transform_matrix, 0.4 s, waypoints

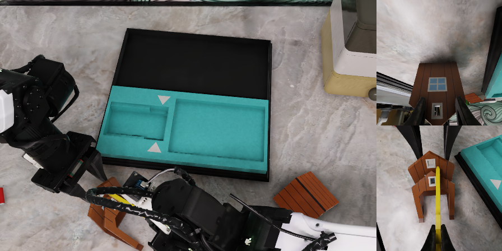R 168 53 90, 36 60 -71, 86 -51 0, 6. L 221 158 88, -21 -42 -88, 89 -46 0, 36. Camera -24 -11 731, 50 1 -87, 1 -100 -1
right matrix: 0.361 0.861 0.357 0.168 0.617 -0.508 0.601 0.053 0.699 0.003 -0.715 0.090; gripper: 0.006
left matrix: 0.404 0.890 -0.213 0.221 0.785 -0.456 -0.420 0.158 -0.470 0.002 -0.882 0.088; gripper: 0.036

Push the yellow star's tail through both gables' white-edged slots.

right matrix: 0.357 0.864 0.356 0.149 0.615 -0.504 0.607 0.011 0.703 0.002 -0.711 0.098; gripper: 0.000
left matrix: 0.391 0.892 -0.227 0.222 0.767 -0.452 -0.455 0.165 -0.508 0.004 -0.861 0.096; gripper: 0.058
